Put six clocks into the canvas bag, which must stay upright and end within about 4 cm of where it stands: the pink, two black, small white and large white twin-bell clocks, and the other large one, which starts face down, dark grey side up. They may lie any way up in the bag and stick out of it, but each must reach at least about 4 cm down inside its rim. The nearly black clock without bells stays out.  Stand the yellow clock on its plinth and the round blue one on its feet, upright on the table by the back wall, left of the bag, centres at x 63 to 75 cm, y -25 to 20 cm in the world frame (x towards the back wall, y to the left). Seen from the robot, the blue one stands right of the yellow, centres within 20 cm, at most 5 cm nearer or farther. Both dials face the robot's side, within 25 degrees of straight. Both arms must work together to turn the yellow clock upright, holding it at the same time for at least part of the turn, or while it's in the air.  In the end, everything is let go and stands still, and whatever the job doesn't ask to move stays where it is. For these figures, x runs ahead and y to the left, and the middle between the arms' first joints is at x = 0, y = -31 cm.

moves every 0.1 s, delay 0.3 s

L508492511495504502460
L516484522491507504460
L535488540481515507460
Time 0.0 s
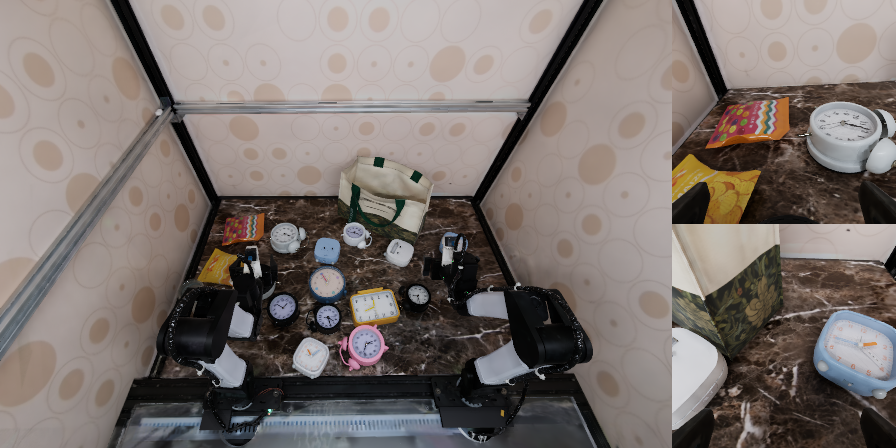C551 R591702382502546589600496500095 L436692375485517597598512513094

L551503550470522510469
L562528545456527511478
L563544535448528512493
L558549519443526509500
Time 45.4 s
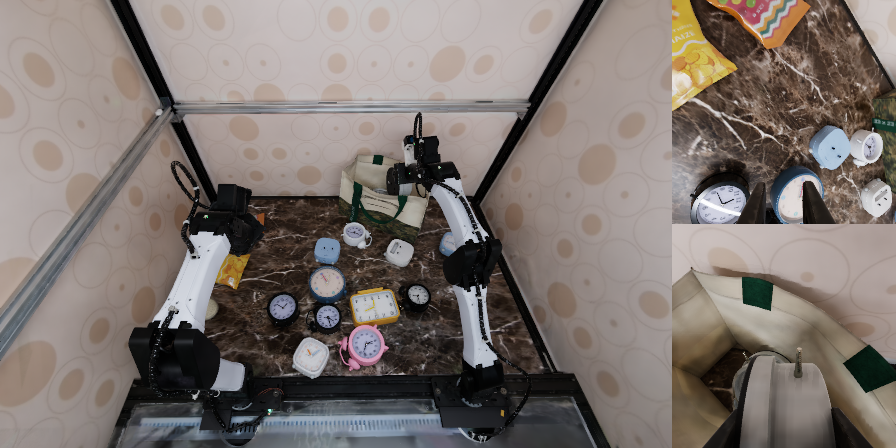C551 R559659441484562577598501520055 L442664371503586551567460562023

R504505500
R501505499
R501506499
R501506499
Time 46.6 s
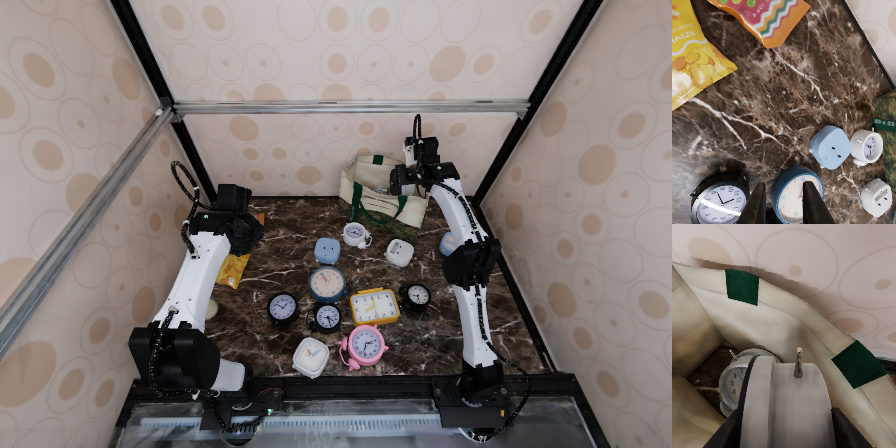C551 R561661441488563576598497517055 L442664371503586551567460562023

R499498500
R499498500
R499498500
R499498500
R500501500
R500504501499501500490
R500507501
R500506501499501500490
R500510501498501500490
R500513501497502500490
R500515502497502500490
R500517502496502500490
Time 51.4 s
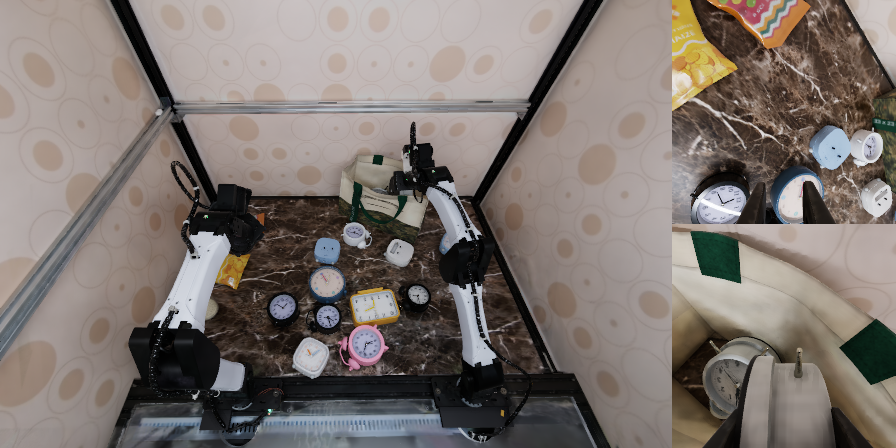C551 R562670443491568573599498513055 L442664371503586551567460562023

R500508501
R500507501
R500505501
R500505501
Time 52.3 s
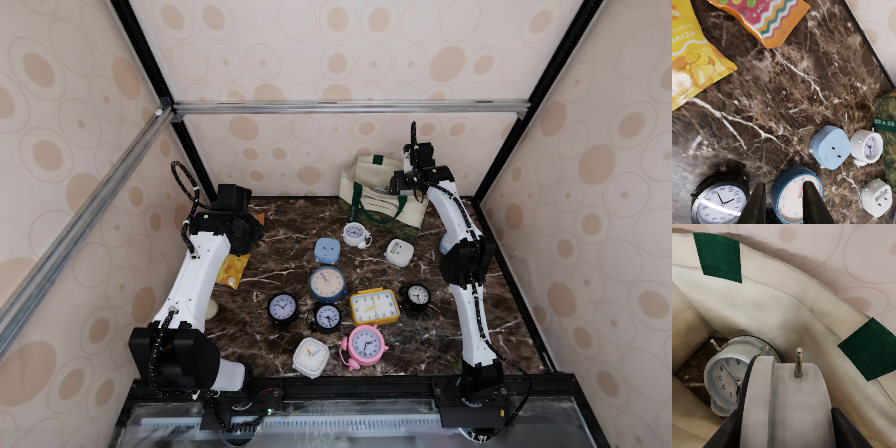C551 R562669442491568573599499513055 L442664371503586551567460562023

R500525504495501505490
R500527504495501506490
R500529505494501506490
R498530505494500506490
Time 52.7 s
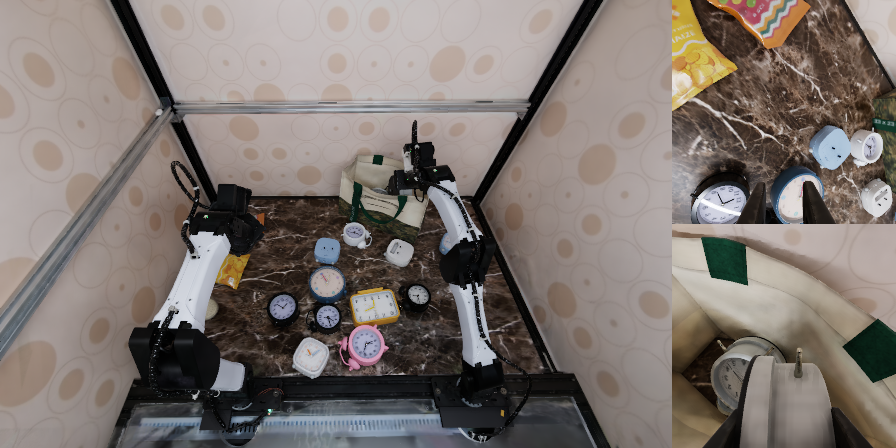C551 R561669442488568572599502514055 L442664371503586551567460562023

R497525505495500506490
R496524504495500507490
R495524504495500507490
R495525504495499507490
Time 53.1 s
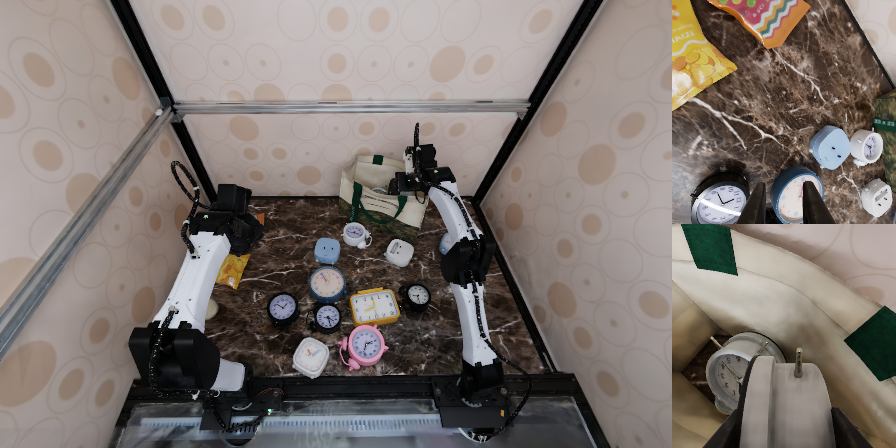C551 R562673443487570570599506513055 L442664371503586551567460562023

R495527505495499507490
R495529505495499507490
R494531505494499507490
R493530505495499506490
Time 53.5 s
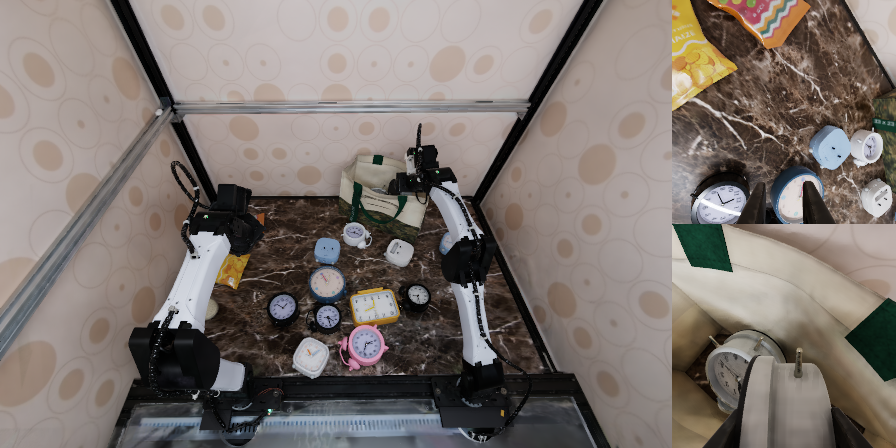C551 R563674443484571569599511512055 L442664371503586551567460562023

R494530505495499504490
R495528504495500503490
R496527504495500502490
R496524503496500502490
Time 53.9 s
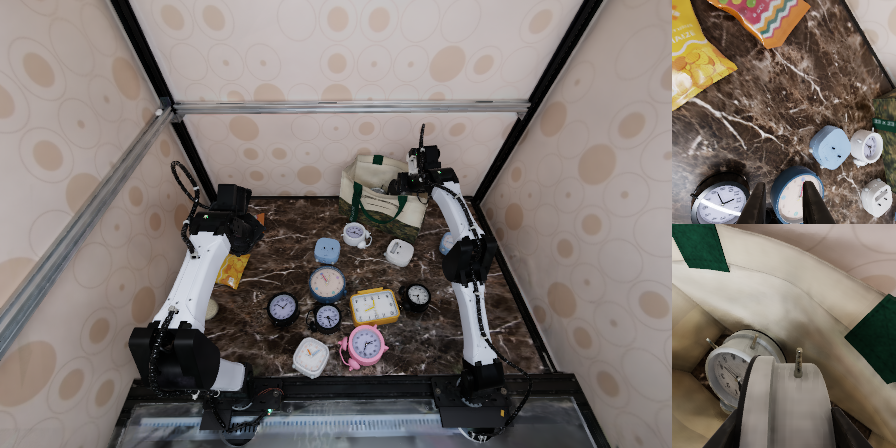C551 R563675443480571568598515512055 L442664371503586551567460562023

R496522502496500502490
R497521500496500502490
R497518500496499501490
R496513499497499501490
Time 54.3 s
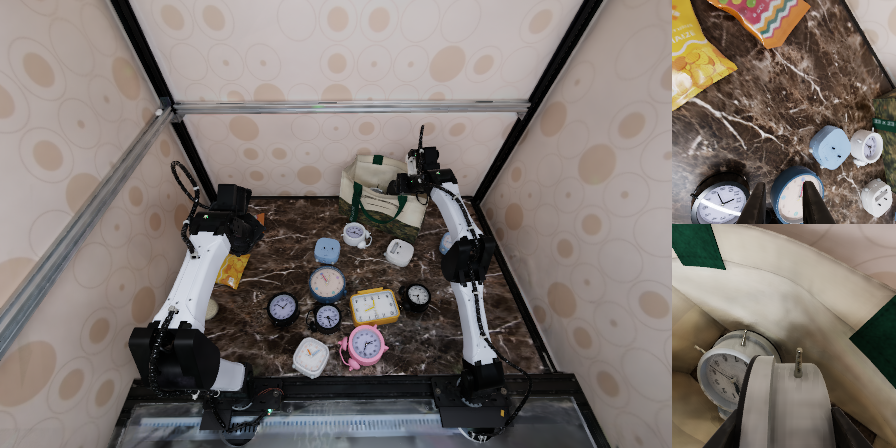C551 R563677444480571568598516512055 L442664371503586551567460562023

R494506498
R493500496
R493500496
R493500496
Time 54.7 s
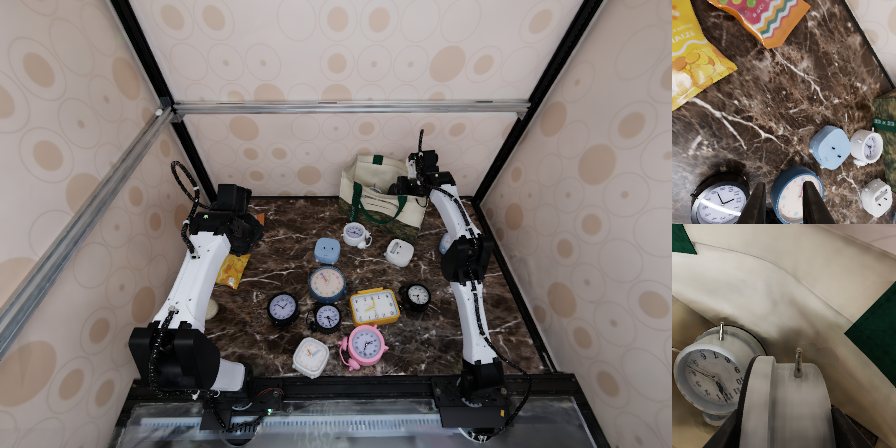C551 R564682445481572566598517510055 L442664371503586551567460562023

R493499496
R500500500500500500490
R500500500500500500490
hold
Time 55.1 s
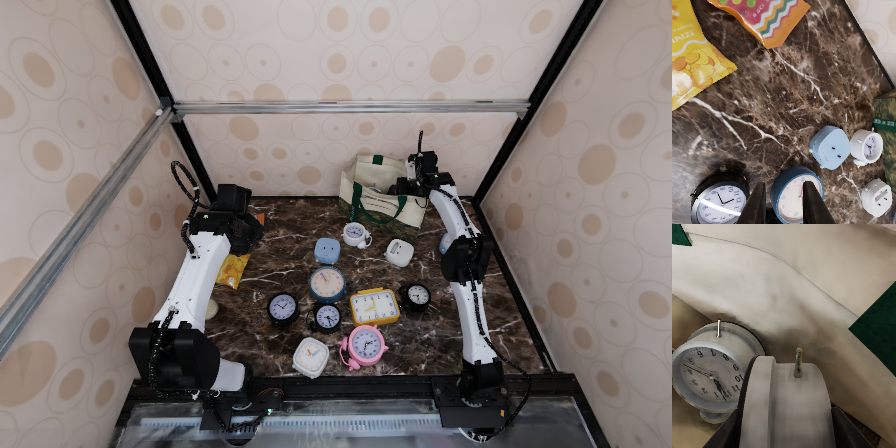C551 R564684445480573565598517510055 L442664371503586551567460562023

hold
R501499500500500500522
R501499500500500500522
R501499500500500500519
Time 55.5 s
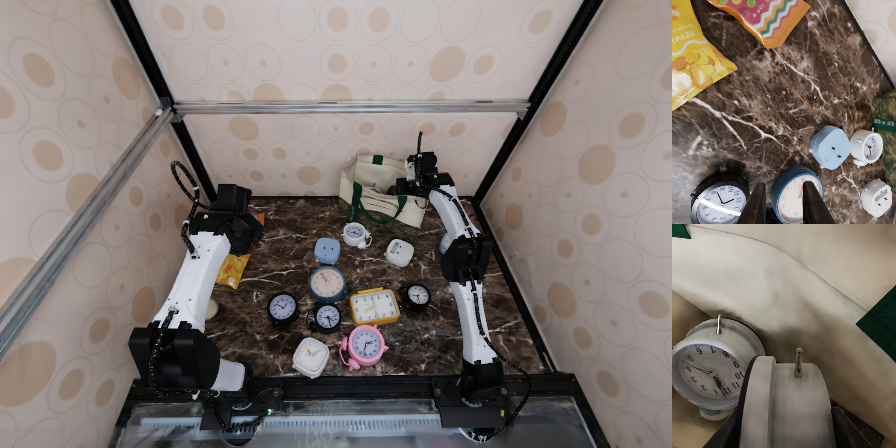C551 R563684445480574565598518511055 L442664371503586551567460562023

R506500501
R509500502500503497500
R511500502500503497500
R510502501500503497500
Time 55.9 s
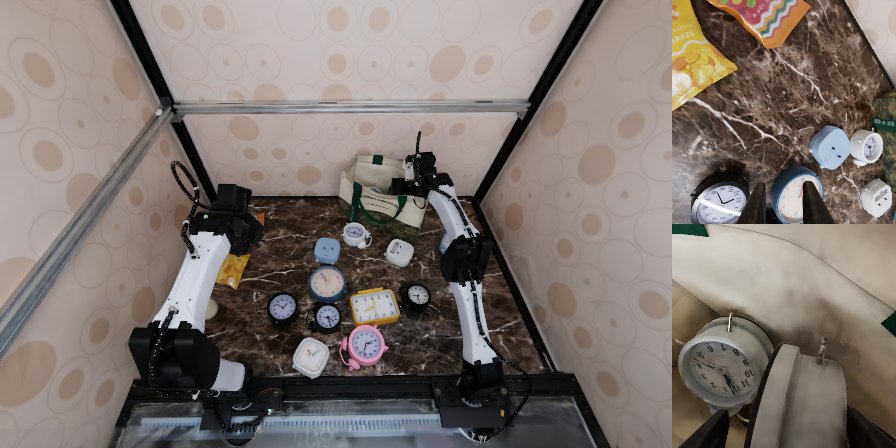C551 R561684444476573564597520513075 L442664371503586551567460562023

R510511499498503497500
R508512499497502498500
R506503500
R499475503506501500500
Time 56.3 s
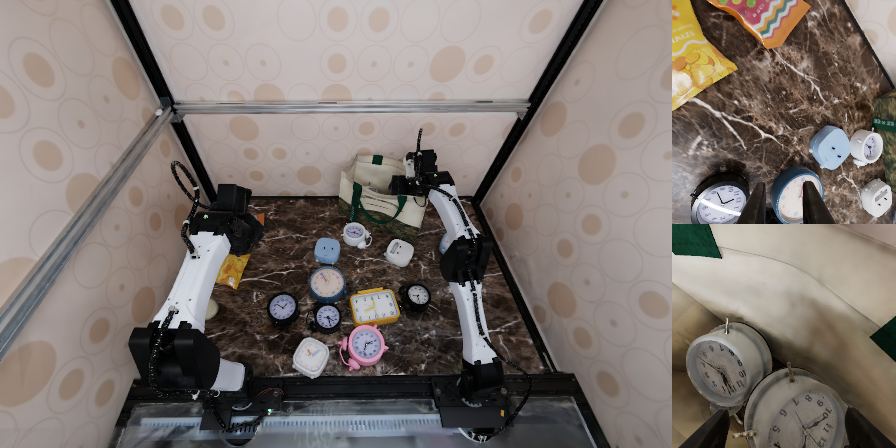C551 R561682445477572565597520513075 L442664371503586551567460562023

R494459503509501501500
R481436507517502503500
R470420510524502506500
R451421503524501509500
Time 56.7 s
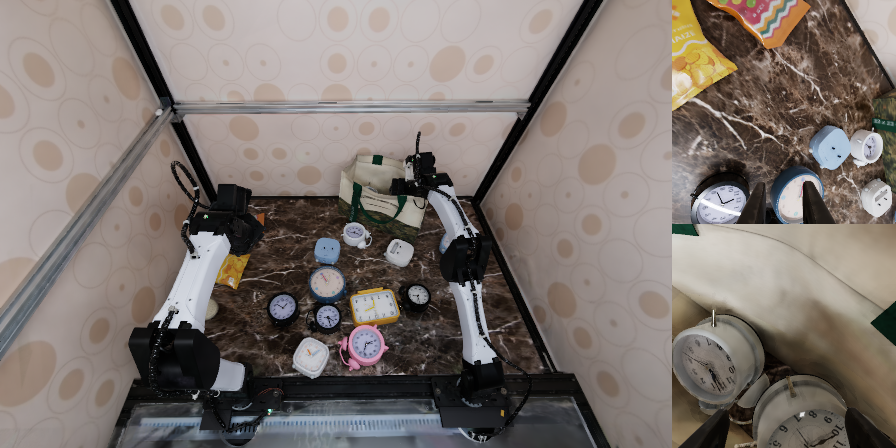C551 R562683445479573565598518511075 L442664371503586551567460562023

R439415498526500512500
R431417488524499515500
R431423480521499516500
R430437470514498516500
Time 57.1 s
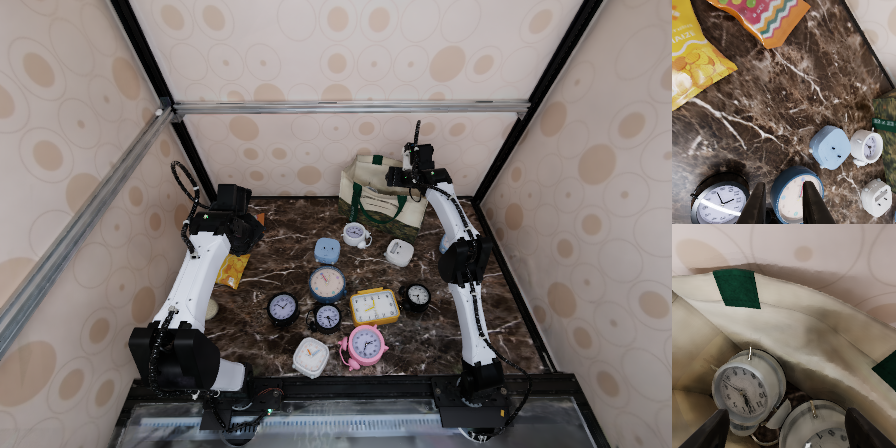C551 R554668447478560577597520513075 L442664371503586551567460562023

R430448464509497516500
R433468453502495514500
R437486446497494512500
R444499439493494509500
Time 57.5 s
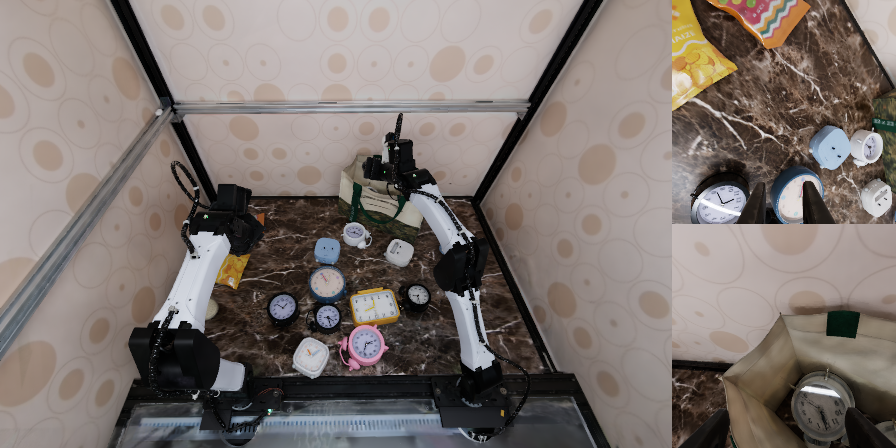C551 R530651440468545583594529520075 L442664371503586551567460562023

R449502438492494508500
R455507435490494506500
R459510434489494505500
R465515431487494502500
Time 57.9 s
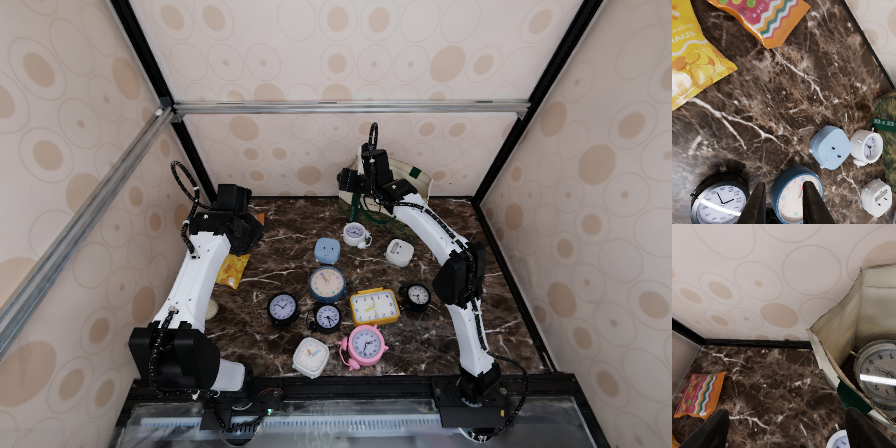C551 R509653422458549577589538525075 L442664371503586551567460562023

R469520429486494500500
R476526425484494497500
R482530423483494495500
R489532422483495492500
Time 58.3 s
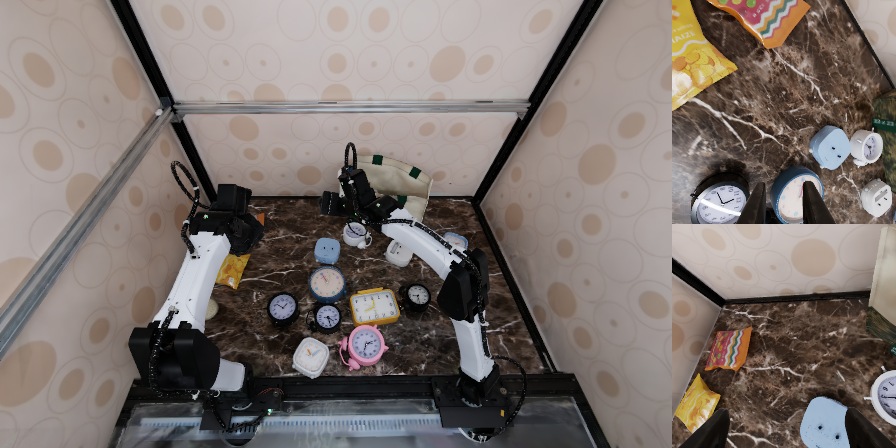C551 R495660401451558565586542527075 L442664371503586551567460562023

R494533421483495491500
R500533420484494489500
R505534419484494487500
R512533419485494485500
